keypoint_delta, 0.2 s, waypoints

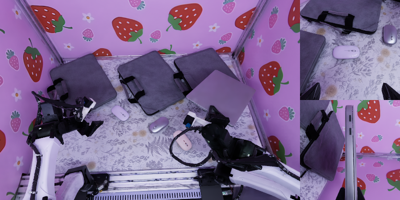R 233 644 316, 8 29 95, 15 -95 27, 14. L -255 719 324, 53 65 54, 73 -2 -68, 83. Camera 910, -1 87 49, 100 2 0

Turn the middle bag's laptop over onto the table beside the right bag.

R528519485555466501547490490 L500498499502501497496500504
